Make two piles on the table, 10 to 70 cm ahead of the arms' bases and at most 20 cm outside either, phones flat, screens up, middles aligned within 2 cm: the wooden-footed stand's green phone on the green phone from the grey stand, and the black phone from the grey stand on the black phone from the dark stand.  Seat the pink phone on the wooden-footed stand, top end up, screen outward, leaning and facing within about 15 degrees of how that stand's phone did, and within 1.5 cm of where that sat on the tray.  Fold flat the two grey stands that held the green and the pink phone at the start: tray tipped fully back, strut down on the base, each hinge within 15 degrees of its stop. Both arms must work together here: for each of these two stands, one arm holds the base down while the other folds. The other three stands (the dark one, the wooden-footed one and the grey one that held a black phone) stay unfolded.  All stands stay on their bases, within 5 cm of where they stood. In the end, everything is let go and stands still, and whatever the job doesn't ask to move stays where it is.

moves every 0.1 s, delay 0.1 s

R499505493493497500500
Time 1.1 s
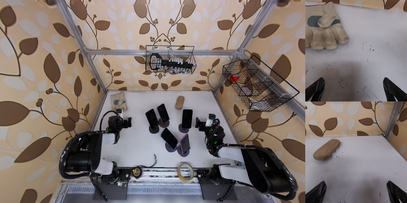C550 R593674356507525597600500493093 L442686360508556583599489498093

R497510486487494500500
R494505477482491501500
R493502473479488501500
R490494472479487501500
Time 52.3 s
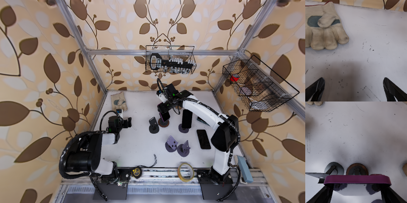C550 R515662367464587534575506565071 L442686360508556583599489498093

R499497501
R500498501
hold
hold
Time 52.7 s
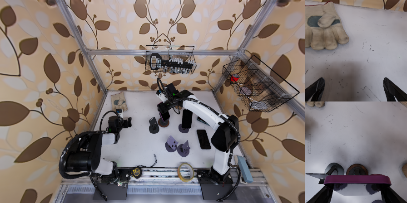C550 R514661368464587534575505565071 L442686360508556583599489498093

hold
R498504502
R497508504
R496511505
R496511504
R498510502
R499510501
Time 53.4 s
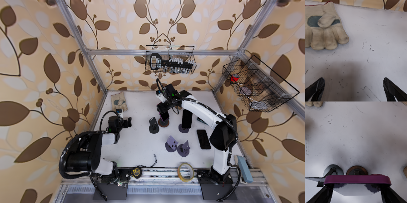C550 R514663369464587534575505565071 L442686360508556583599489498093

R501512498
R504516495
R505516494
R504510494
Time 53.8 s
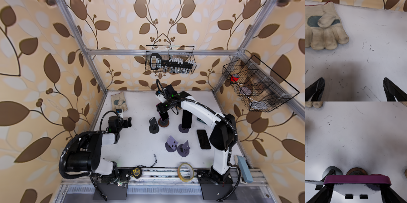C550 R513665369464586535575505565071 L442686360508556583599489498093

R503502497
R503501498
R503501497
R502501497
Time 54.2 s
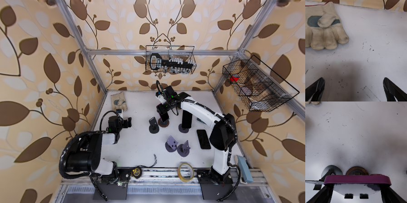C550 R513667369464587534575506565071 L442686360508556583599489498093

R502500496
R502498498
R502496498
R502496498
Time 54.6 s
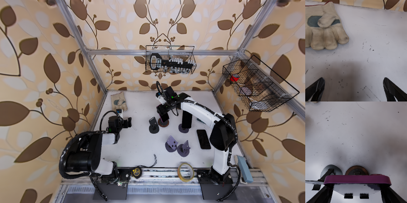C550 R514668369464587534575506565071 L442686360508556583599489498093

R501496499
R502497499
R501497499
R501498499
hold
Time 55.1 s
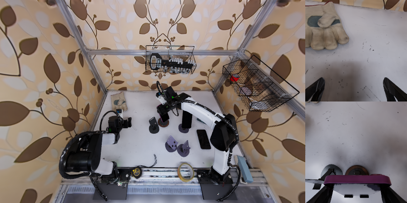C550 R514667368464587534575506565071 L442686360508556583599489498093

hold
hold
R501500500500501500522
R501500500500500500522
